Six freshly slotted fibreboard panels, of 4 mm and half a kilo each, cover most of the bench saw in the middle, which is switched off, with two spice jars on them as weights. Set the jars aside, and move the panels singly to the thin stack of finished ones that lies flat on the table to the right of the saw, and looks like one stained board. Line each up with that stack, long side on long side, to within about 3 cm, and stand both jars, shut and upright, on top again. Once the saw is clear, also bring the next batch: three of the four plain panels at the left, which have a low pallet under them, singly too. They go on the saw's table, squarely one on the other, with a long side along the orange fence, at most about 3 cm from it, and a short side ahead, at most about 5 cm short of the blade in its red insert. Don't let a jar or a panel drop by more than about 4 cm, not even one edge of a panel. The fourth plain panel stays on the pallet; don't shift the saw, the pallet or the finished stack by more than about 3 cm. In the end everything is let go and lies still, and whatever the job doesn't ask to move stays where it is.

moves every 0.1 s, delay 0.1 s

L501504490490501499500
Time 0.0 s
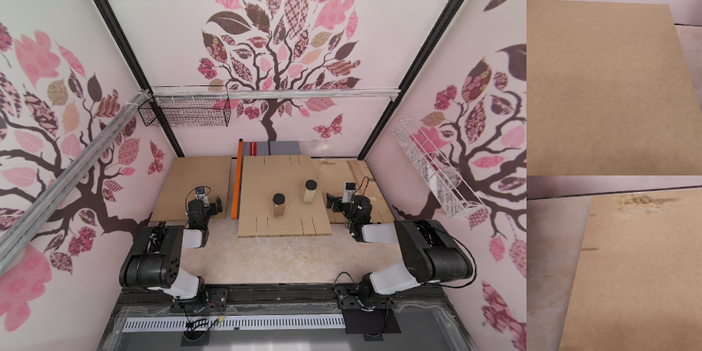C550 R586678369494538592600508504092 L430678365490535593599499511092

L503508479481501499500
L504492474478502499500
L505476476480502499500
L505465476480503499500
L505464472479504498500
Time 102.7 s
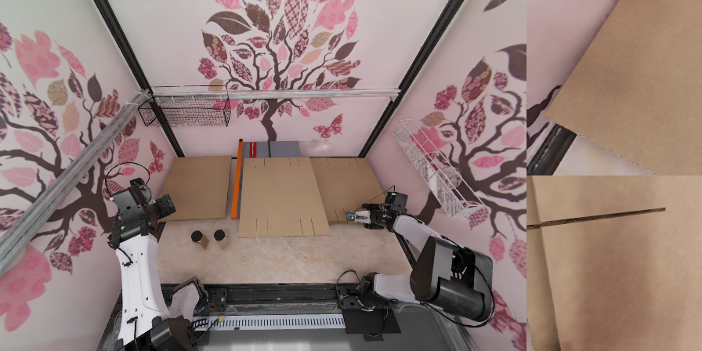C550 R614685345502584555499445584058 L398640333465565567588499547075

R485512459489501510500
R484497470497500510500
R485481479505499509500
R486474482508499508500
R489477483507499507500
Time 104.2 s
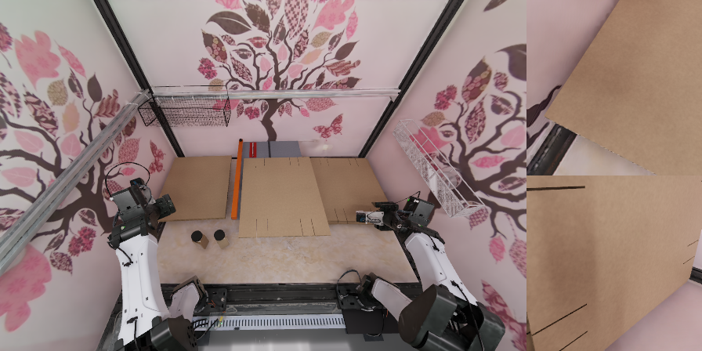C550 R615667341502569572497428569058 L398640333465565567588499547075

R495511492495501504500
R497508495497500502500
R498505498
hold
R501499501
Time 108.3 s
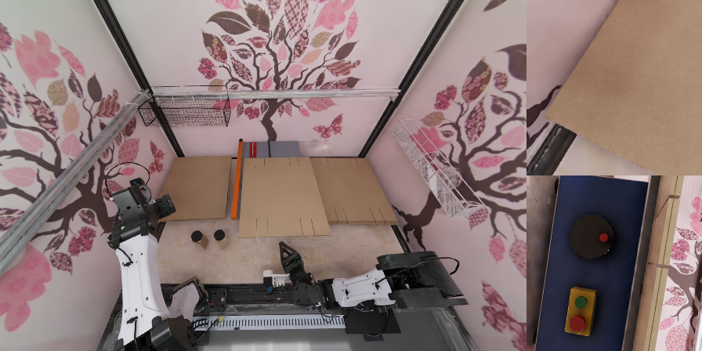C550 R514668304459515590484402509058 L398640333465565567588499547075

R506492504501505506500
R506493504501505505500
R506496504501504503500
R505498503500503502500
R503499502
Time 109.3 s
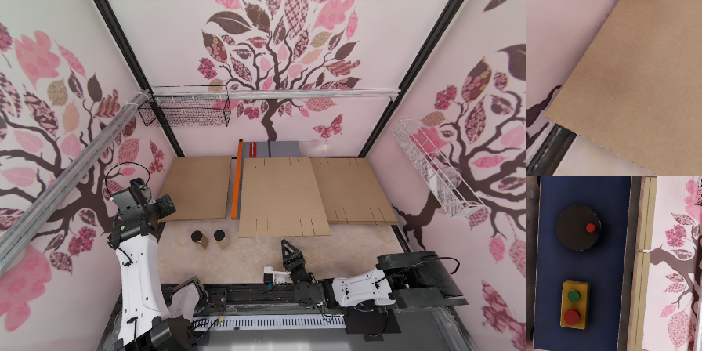C550 R516666305463512592491401509058 L398640333465565567588499547075

R488496521501493501500
R489496533501494502500
R489498536502494502500
R490506526502495503500
R491511516502496504500
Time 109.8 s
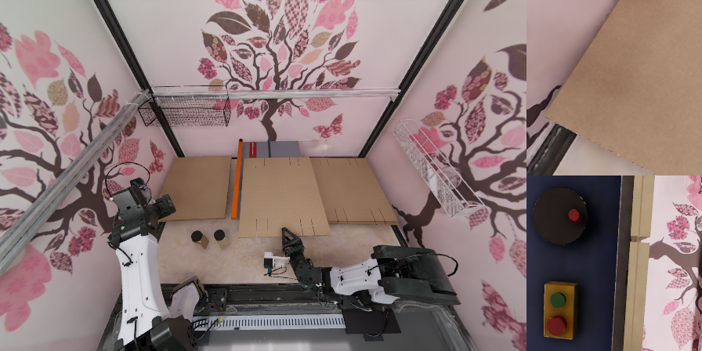C550 R517666319466511593493401509058 L398640333465565567588499547075

R492522505501496502500
R496529501500498501500
R499525494500499499500
R502525488499499493500
R504525483498499489500
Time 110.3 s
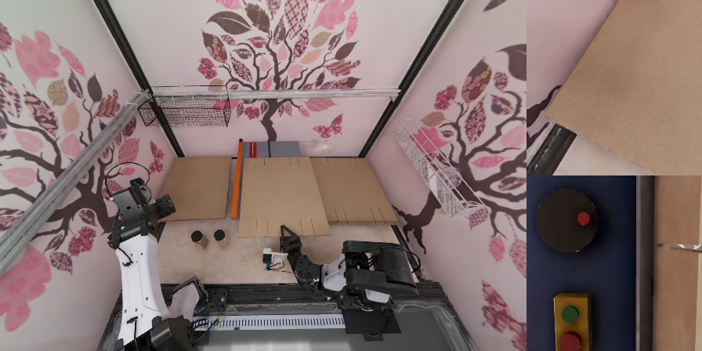C550 R516671321465507593500400508058 L398640333465565567588499547075

R505525479498500488500
R504525476498499487500
R504524475498498487500
R504524475498497486500
R504524476498497486500
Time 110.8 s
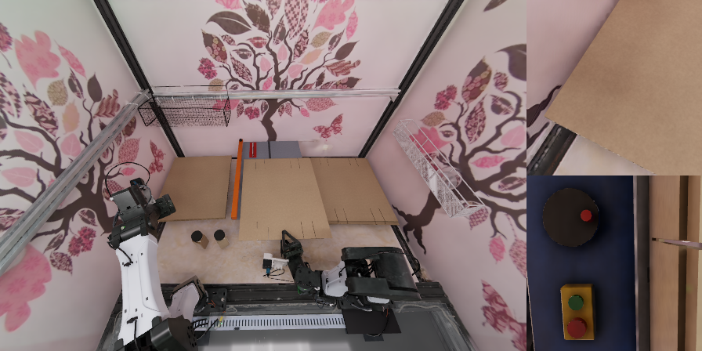C550 R517671315468507594502400508059 L398640333465565567588499547075

R503526476498496484500
R502527476499495482500
R499511481499494485500
R496494485499493488500
R496495490499493489500
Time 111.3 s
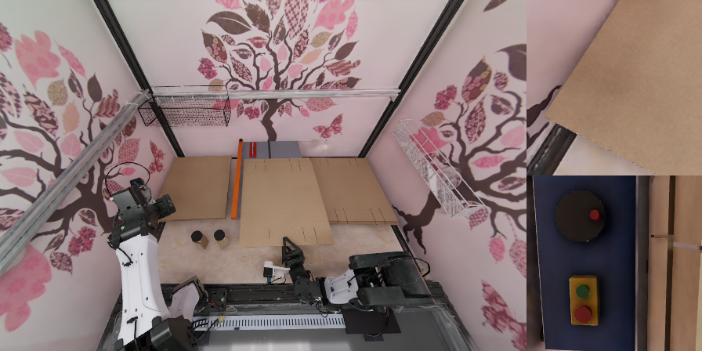C550 R517670309467509594496400508059 L398640333465565567588499547075

R495498493499495494500
R494507494499496494500
R493509494499496495500
R492506494499496497500
R492504494500496498500
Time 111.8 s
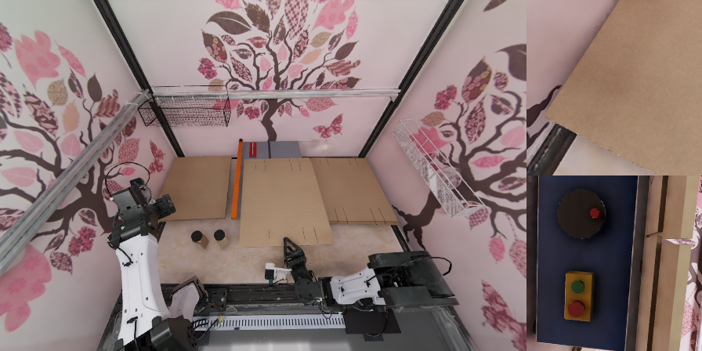C550 R518669308466511593492401509059 L398640333465565567588499547075

R492503495500496499500
R494502497
R496499499
R497497500
R498497500
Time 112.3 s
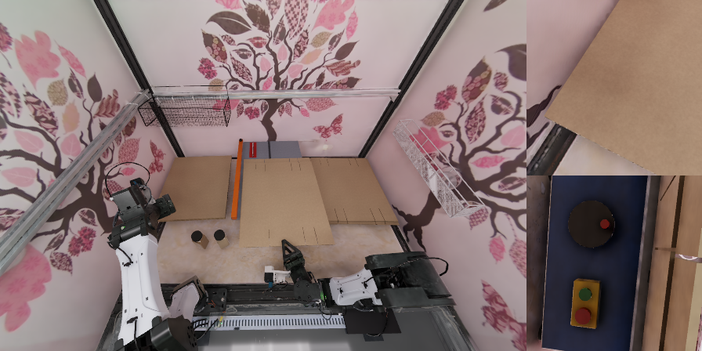C550 R516670307463512592490401509059 L398640333465565567588499547075

hold
hold
hold
hold
R500493502502500502480
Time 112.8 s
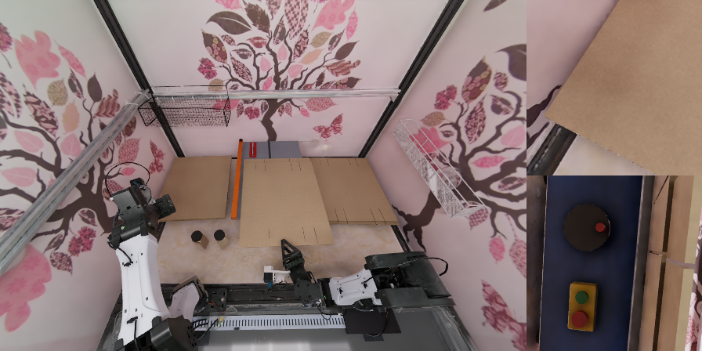C550 R516669307463512592491401509059 L398640333465565567588499547075

R499485503504500506480
R500482504505500507470
R502485505505500506480
R504488506505500504470
R507492508505501503480
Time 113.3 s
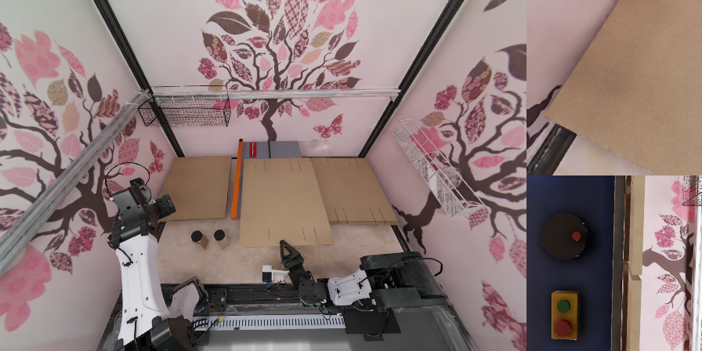C550 R514665307461505592497400504014 L398640333465565567588499547075

R508499507503501499494
R509506507502502495500
R508499506502503494500
R508492506502504492500
R507482505502504495497
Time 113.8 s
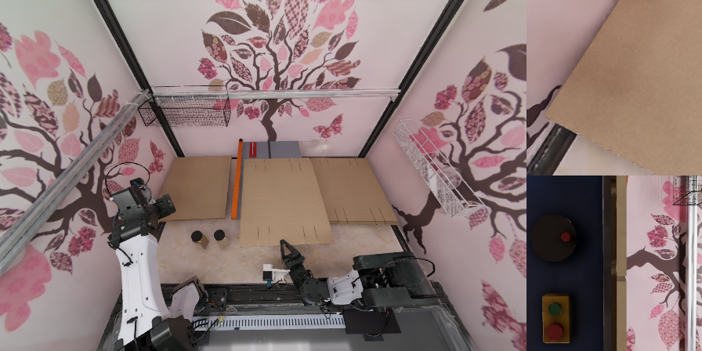C550 R514664307460502592499400502004 L398640333465565567588499547075

R507473505502504499497
R506480505502504498497
R505483505502504500497
R504485505502504501497
R504486505502504501497
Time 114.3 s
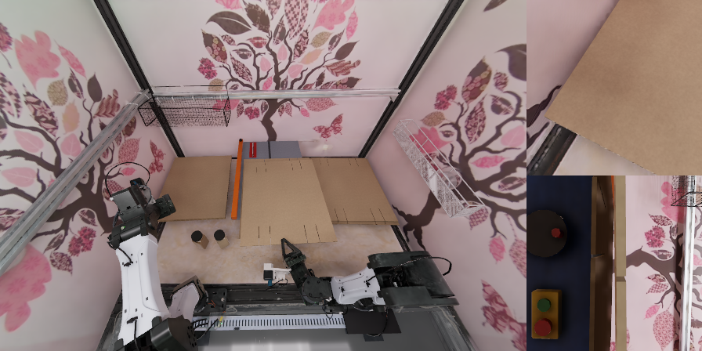C550 R515661307460503592496400502004 L398640333465565567588499547075

R504486505502504501497
R504486505502504502497
R504486505502504502497
R504487504501503504497
R502489502501502504497
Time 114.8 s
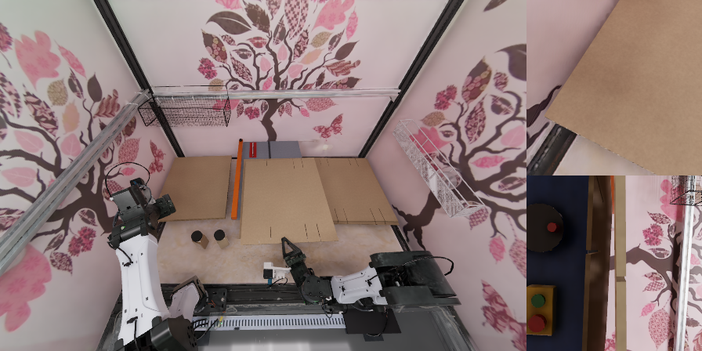C550 R516659308462502593494400500004 L398640333465565567588499547075

R500493500500501504497
R499497499
R498499499
R498500499
R498501498
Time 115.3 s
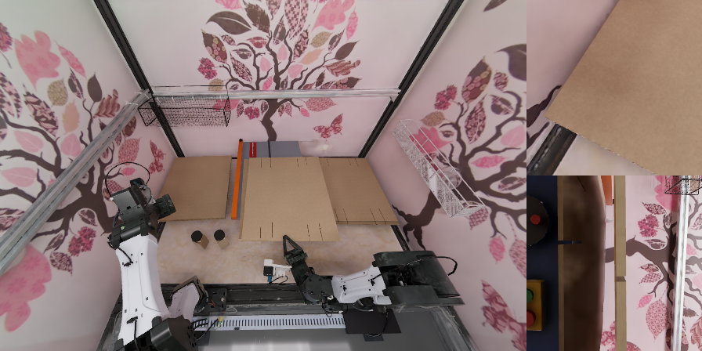C550 R517657309465501594497400500004 L398640333465565567588499547075

R498501498
R498501499
R498502499
R498502499
R498502499
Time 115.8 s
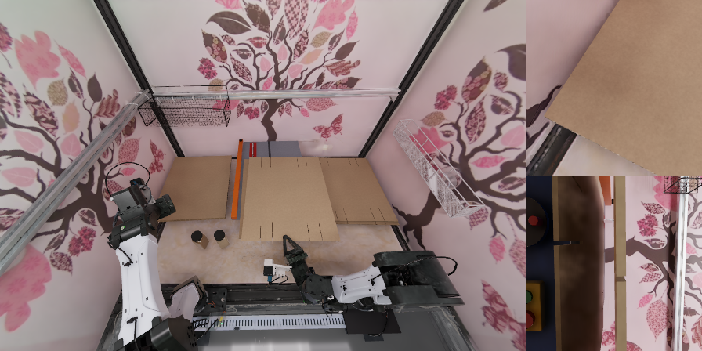C550 R517657309465501594498400500004 L398640333465565567588499547075

R499502499
R499502500
hold
hold
hold
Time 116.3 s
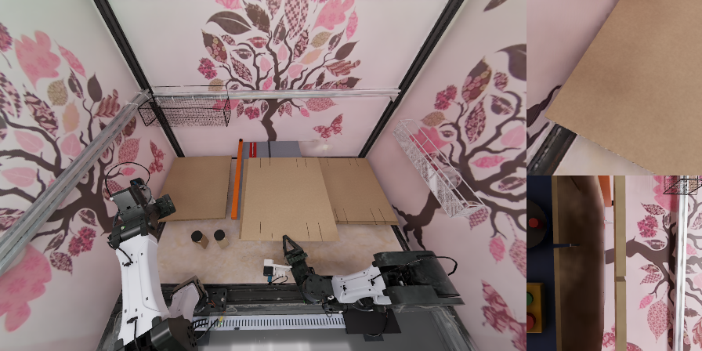C550 R516657309465501594498400500004 L398640333465565567588499547075

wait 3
R499499506500495496497
R498495513500490494497
R509481528500488496497
R521469538500487500497
R542465541501488504497
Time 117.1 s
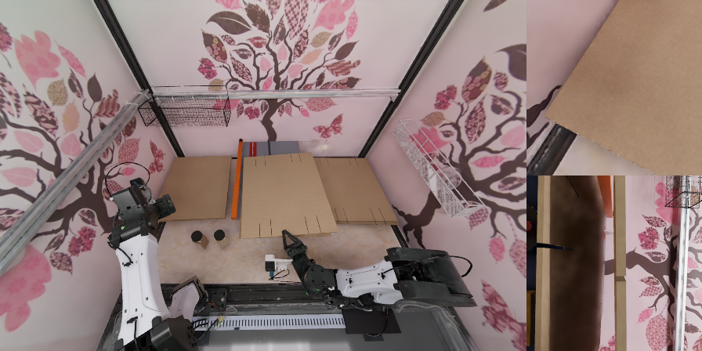C550 R517654315458502591495400500004 L398640333465565567588499547075

R554467537503489506497
R561472528506488506497
R559472520509487506497
R553468512513486505497
R545462506517485504497
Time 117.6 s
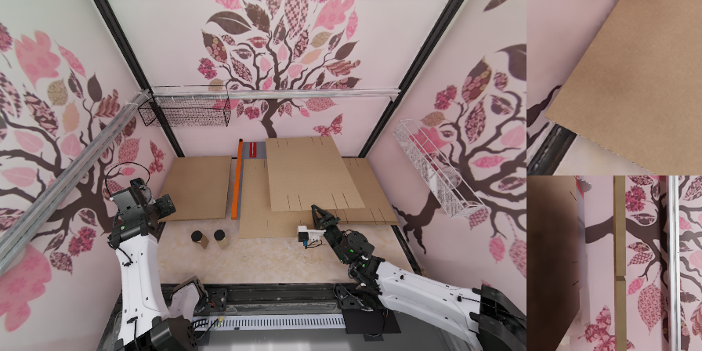C550 R547644334460498592501400499004 L398640333465565567588499547075

R539460499519484501497
R537458495522484498497
R540462490521485495497
R543464489521486493497
R552471490518489491497
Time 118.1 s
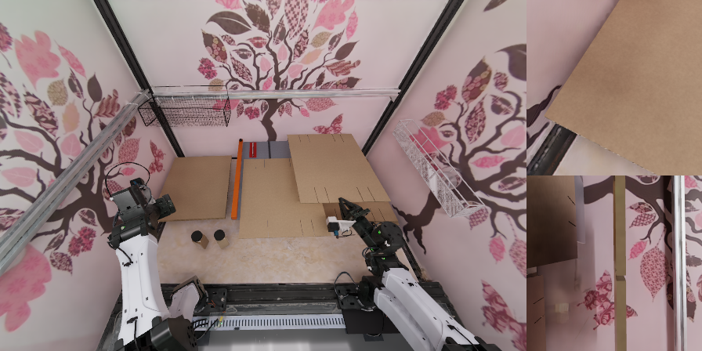C550 R575646342461499592502400500004 L398640333465565567588499547075

R559478491516492489497
R556483493515495488497
R551483496514498485497
R530488499515497480497
R513495500515495477497
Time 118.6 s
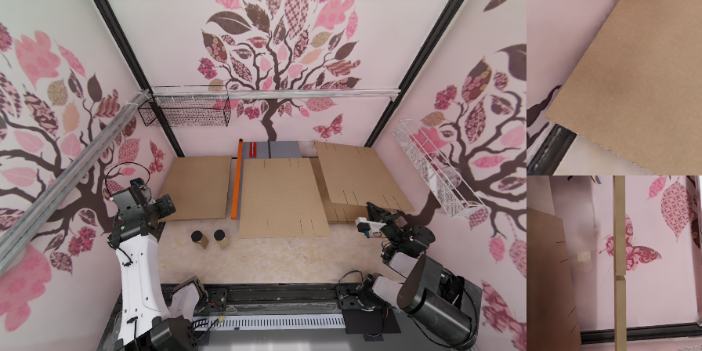C550 R606655343469503595511401507004 L398640333465565567588499547075

R500507500513494476497
R495517499510493479497
R494521498508494483497
R495524497506496486497
R495522496501497492497
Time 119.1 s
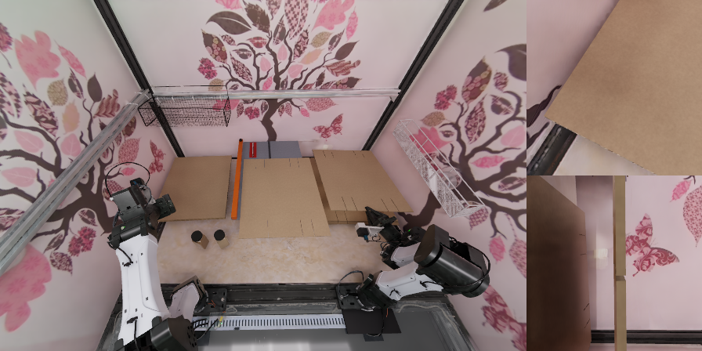C550 R608671344465508593503401510004 L398640333465565567588499547075

R494519496498497497497
R494514496496498500497
R494517495494499503497
R496519495490502508519
R499523495485505512519
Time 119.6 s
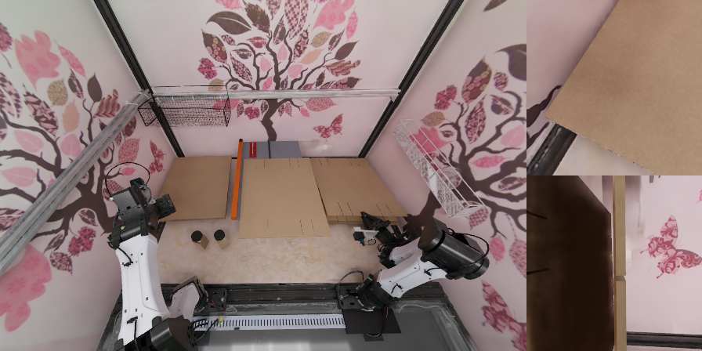C550 R608677343464513592502401515006 L398640333465565567588499547075

R501530493476512511521
R503535490469518508507
R503533487464522503511
R504539483460526503508
R503541481456525501514
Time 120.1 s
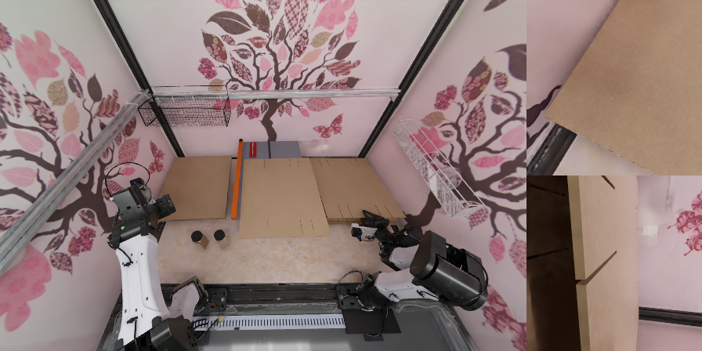C550 R610679343480530593502405531034 L398640333465565567588499547075

R502542479453524500510
R500540478451519501512
R498538476451514501507
R498535478451510502510
R496532480452506503506
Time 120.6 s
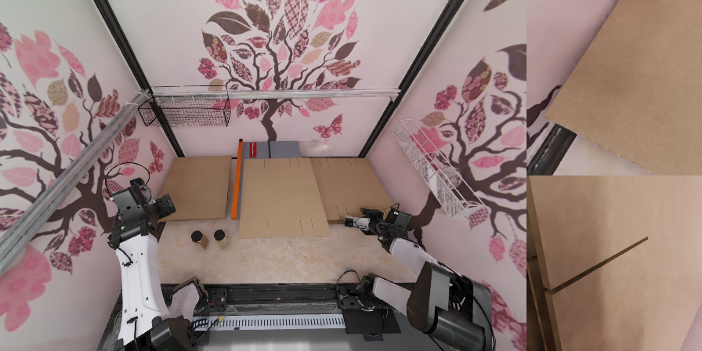C550 R610683345499567574501426567053 L398640333465565567588499547075

R494527474463504505500
R493520467475503506500
R490518458482502506500
R489517455483502507500
R489504464491501507500
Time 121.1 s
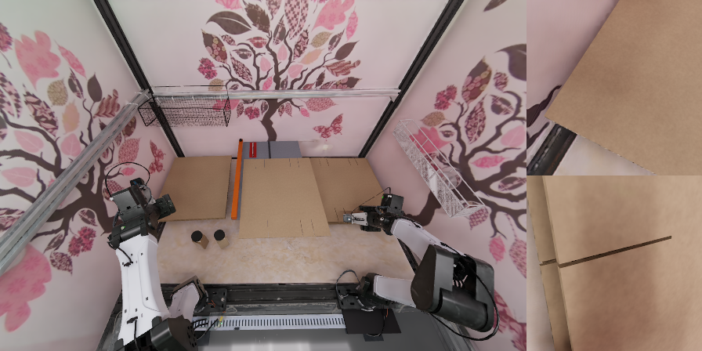C550 R609686343500585553501447585058 L398640333465565567588499547075

R490494471497501507500
R490482478504500506500
R489477480507499506500
R492479481507499505500
R494482483506500503500
